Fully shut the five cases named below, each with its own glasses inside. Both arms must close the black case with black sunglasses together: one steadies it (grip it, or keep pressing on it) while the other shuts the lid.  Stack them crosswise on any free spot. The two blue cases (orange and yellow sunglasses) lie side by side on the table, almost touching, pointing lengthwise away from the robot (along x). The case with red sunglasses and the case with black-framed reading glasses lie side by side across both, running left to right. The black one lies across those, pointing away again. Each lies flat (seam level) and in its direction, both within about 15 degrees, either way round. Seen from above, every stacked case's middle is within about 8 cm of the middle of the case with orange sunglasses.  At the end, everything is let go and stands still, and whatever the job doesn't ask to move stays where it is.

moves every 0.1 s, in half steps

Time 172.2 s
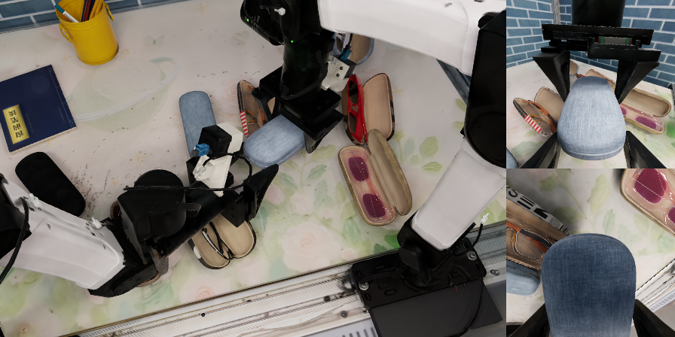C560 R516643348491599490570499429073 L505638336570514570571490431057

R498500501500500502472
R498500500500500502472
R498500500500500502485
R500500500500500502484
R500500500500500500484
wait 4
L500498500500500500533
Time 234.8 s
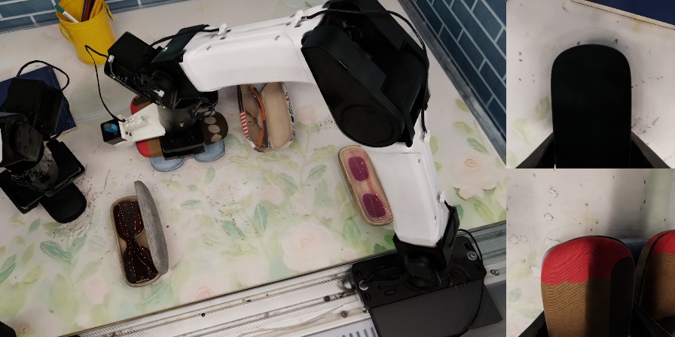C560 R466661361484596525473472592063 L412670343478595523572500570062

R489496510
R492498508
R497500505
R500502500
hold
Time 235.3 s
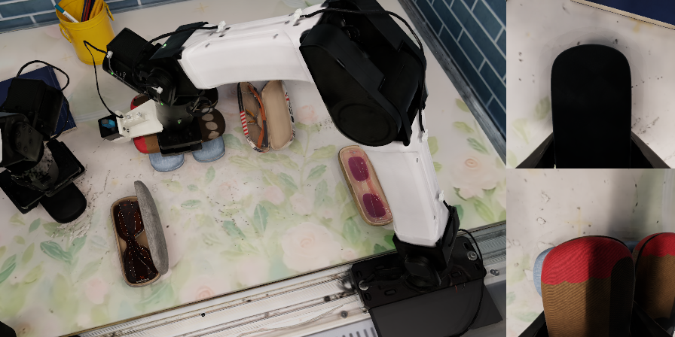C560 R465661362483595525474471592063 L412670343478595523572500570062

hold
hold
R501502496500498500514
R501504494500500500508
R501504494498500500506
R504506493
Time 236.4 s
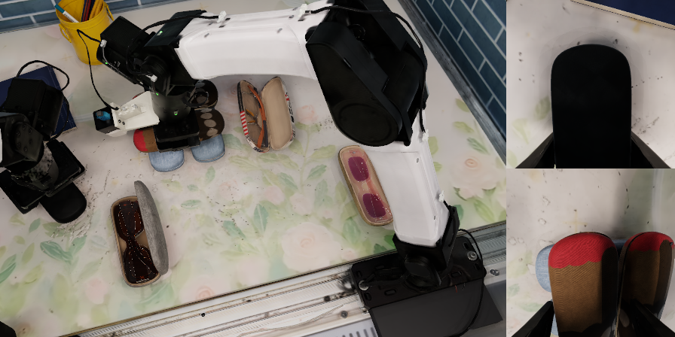C560 R464655363483595525474471592071 L412670343478595523572500570062

R507426537
R505446561
R510474575
R516508545494498490500
R515528531491496487500
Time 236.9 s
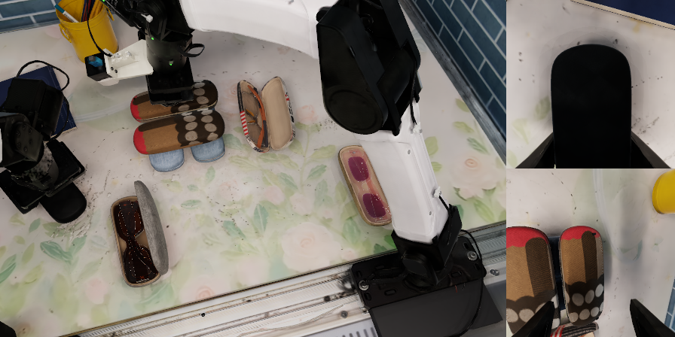C560 R463643377480594529478467592071 L412670343478595523572500570062

R513528524490494489500
R501516529491494494500
R503512519493496494500
R510514519493498494500
R510518511493496494500
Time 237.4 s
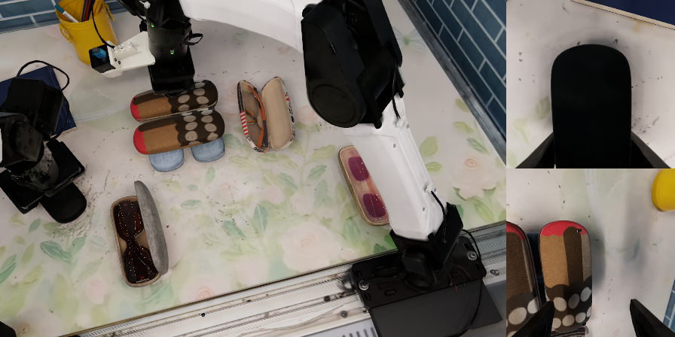C560 R462645383481594528476468592071 L412670343478595523572500570062

R506518510493496494500
R506520510493498494500
R506518510493498494500
R506518508493498494500
R506516508493498496500
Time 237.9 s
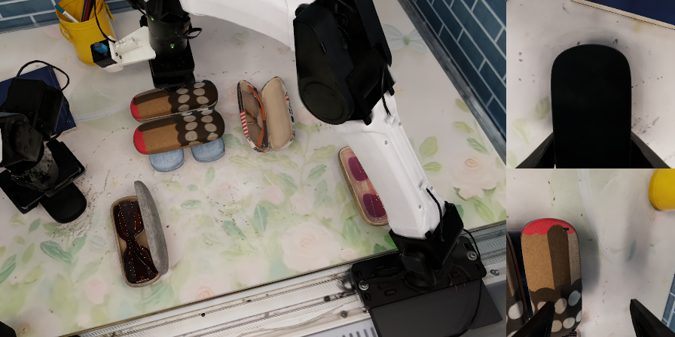C560 R461646387481594527475468591071 L412670343478595523572500570062

R507516506493498496500
R506516500493500496500
R505516495493500494500
R507516489493498494500
R507514489493498494500
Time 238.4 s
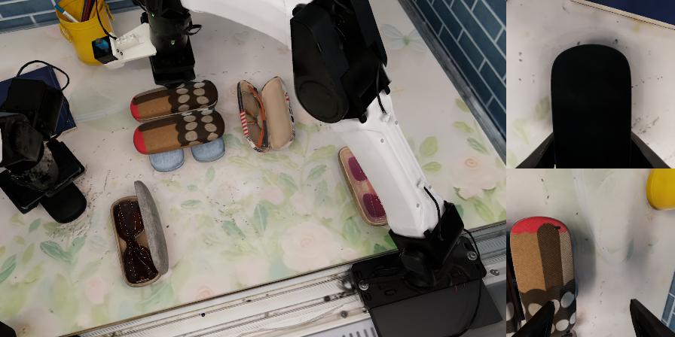C560 R461646389481594527475469592071 L412670343478595523572500570062

R507514489493498494500
R507514489495500497500
R504512491
R504510493
R504510493
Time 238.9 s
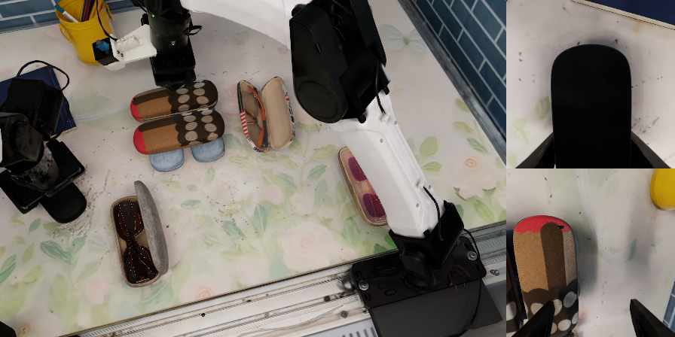C560 R462647389482595526474470592071 L412670343478595523572500570062

R506510493
R503506495
hold
R498494501
R498494501
R498494501
R498494501
R500494502
R500494502
R498494501
R500494500
R500496500
R500496500
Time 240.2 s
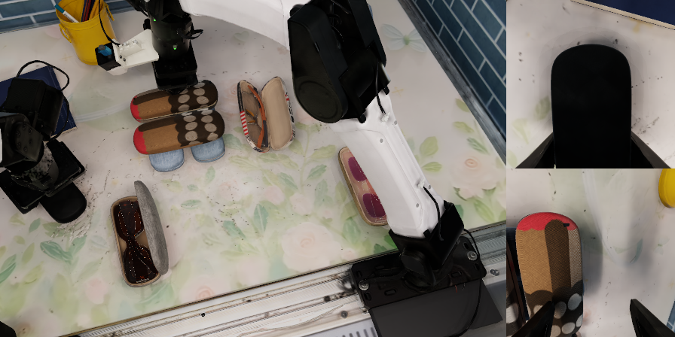C560 R462649388483595525474472592071 L412670343478595523572500570062

R500494500
R500494500
R500494500
R500500500
R500506500
R500508500
R500506502
R500502502
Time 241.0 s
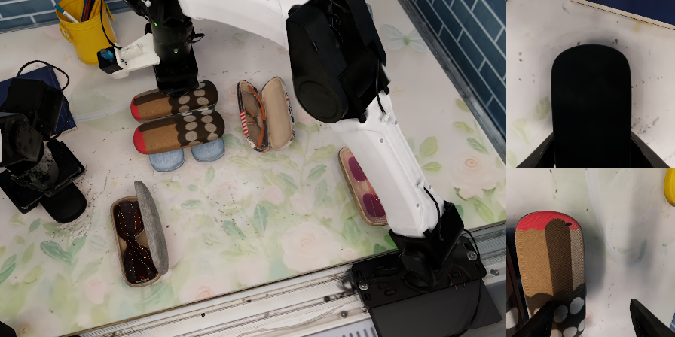C560 R463651388483596524474472592071 L412670343478595523572500570062

R499502504
R498504501
R498506501
R498508501
R499510504
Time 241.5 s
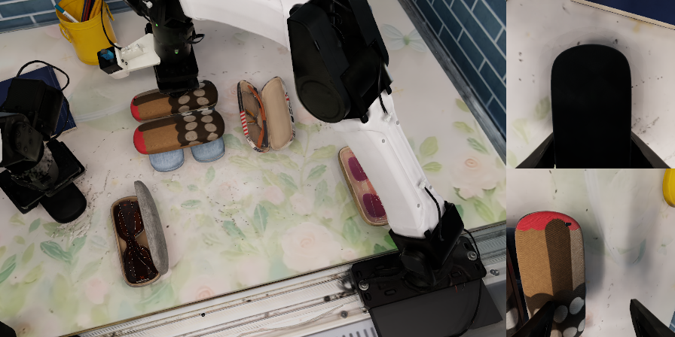C560 R463650388482595525474471592071 L412670343478595523572500570062

R499512504
R500500500
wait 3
R500502500
R500504500
R500506500
R501508502
R501510502
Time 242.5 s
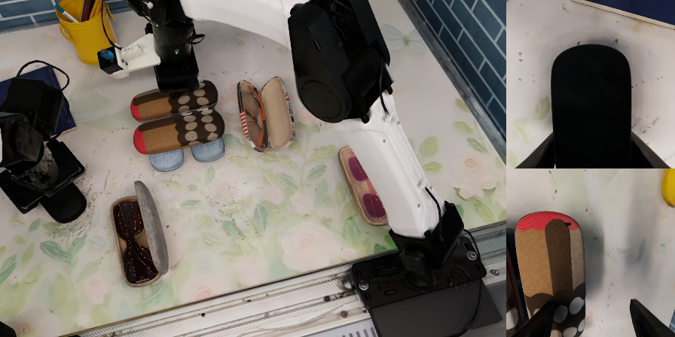C560 R463650388482595525474471592071 L412670343478595523572500570062

R500510500
R500510500
R500510500
R500510502
R500510500
R500504500
R500496500
R501486502
R500476502
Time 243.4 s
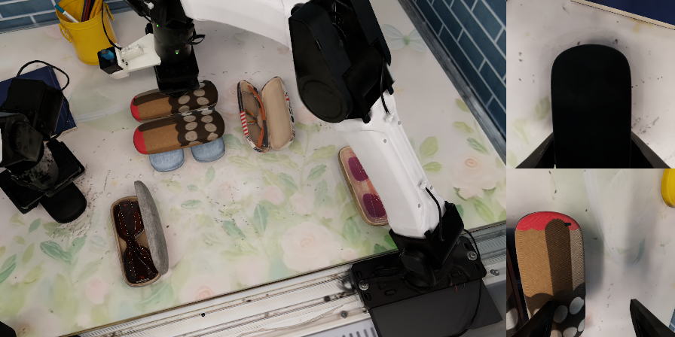C560 R463650387482595525474471592071 L412670343478595523572500570062

R500476500
R500482502
R502494499
R502496499
R500494500
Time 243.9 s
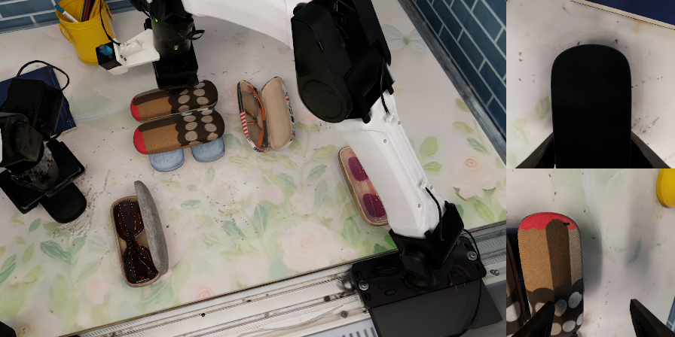C560 R463648388482595525474471592071 L412670343478595523572500570062

R502494500
R500496502
hold
R500504500
R500508500
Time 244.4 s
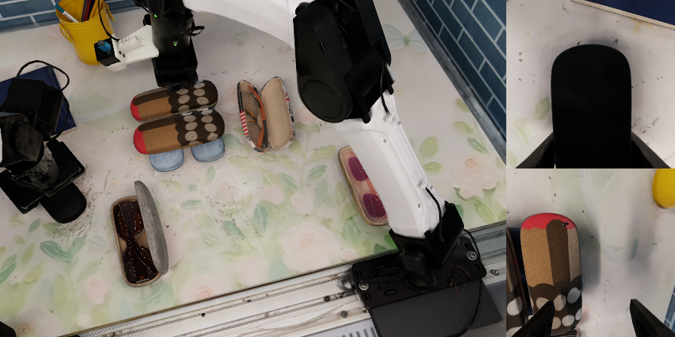C560 R463646388481595525474471592071 L412670343478595523572500570062

R500510500
R501510502
R500506502
hold
hold
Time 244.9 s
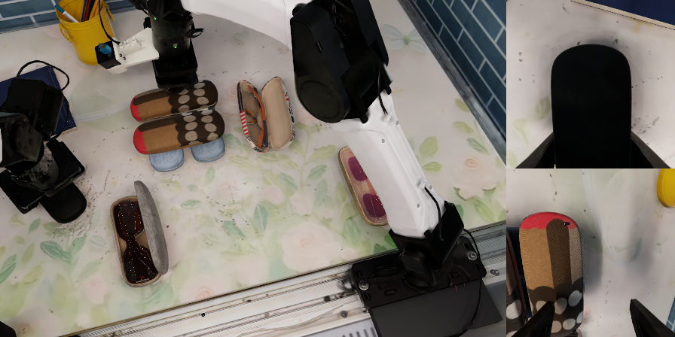C560 R463648388482595525474471592071 L412670343478595523572500570062

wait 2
R500506502
R500514502
R500520500
R500526500
R502528499
R502522499
R502518499
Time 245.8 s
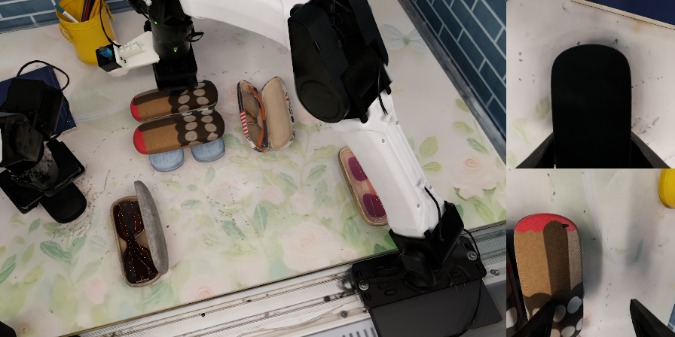C560 R462650388482595525474471592071 L412670343478595523572500570062

R502518499
R502514499
R502512499
R505512497
R505514497
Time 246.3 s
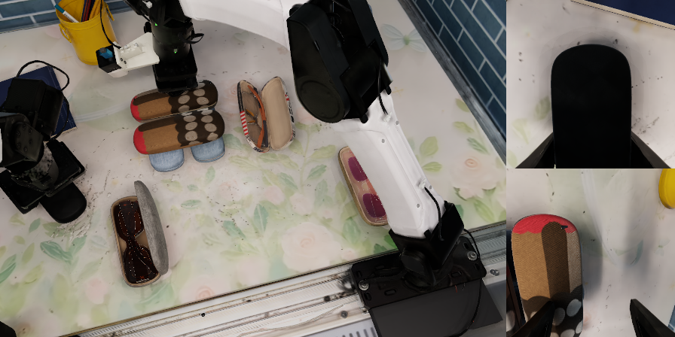C560 R462650388482595525474470592071 L412670343478595523572500570062

R505514497
R505512497
R505512497
R505512497
R505512497
R505512497
R505512497
R505512497
R505508497
R505504497
R505500497
R505498497
R505494497
R505490497
R505480497
R505472497
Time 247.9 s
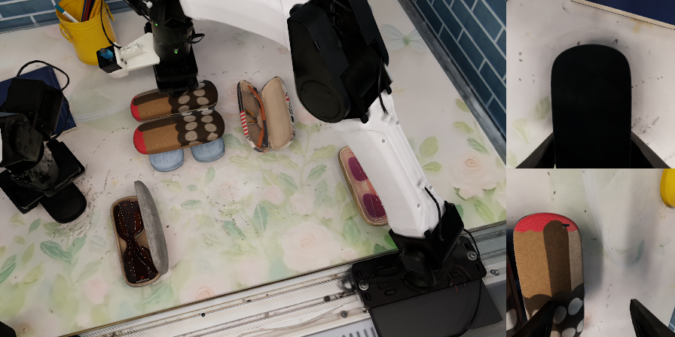C560 R462650388482595525474471592071 L412670343478595523572500570062

R502474499
R500482500
R502492499
R502492499
R500492500
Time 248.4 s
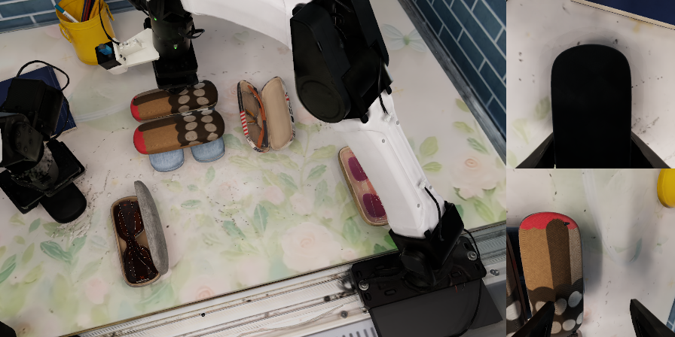C560 R463648388482595525474471592071 L412670343478595523572500570062

R500492502
R498492501
R500496500
hold
hold
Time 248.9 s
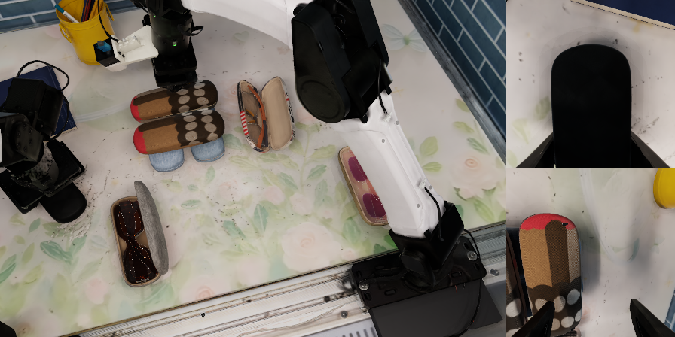C560 R462647388482595525474471592071 L412670343478595523572500570062

hold
R513484505496504501500 L503472505
R524466512493508502500 L504444509
R548466524488516505500 L516424527500506500490
R565476529482522508500 L529406548504510499490
R578492526475524508500 L540400563509514498490
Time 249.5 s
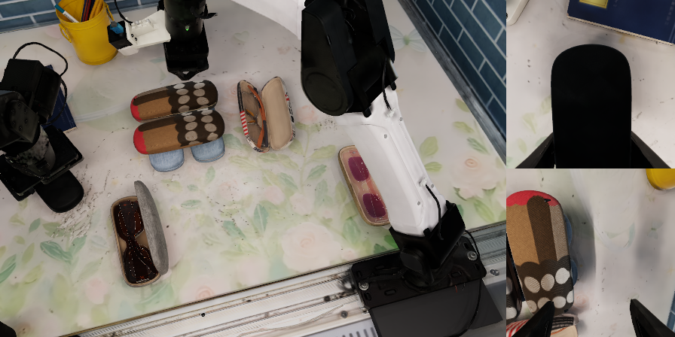C560 R470644393483596522482475595071 L413661346479595522573500569062

R559490513480518507500 L536426546504512499490
R555490501481518510500 L541442535500514500490
R555488495480520514500 L547450536496516501490
R563486495478522515500 L556442547498520500490
R546470499485520517500 L547446545500518500490
